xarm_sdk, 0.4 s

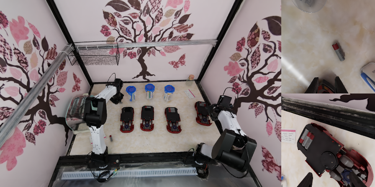R 270 -457 130, 50 -27 -82, -85 -33 -40, 54. L 435 251 90, 25 15 -95, 78 -62 11, 27. Camera -150 49 860, 65 0 -76, -3 -100 -3
right.set_servo_cartesian([270.4, -456.8, 130.2, -153.9, -23.4, -79.8])
right.set_gripper_position(502)
left.set_servo_cartesian([434.9, 250.8, 89.7, 173.6, -16.1, 53.2])
left.set_gripper_position(246)

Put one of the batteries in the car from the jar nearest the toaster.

right.set_servo_cartesian([270.2, -456.7, 130.0, -153.9, -23.4, -79.8])
right.set_gripper_position(509)
left.set_servo_cartesian([471.0, 239.6, 61.0, 168.1, -15.5, 82.5])
left.set_gripper_position(238)
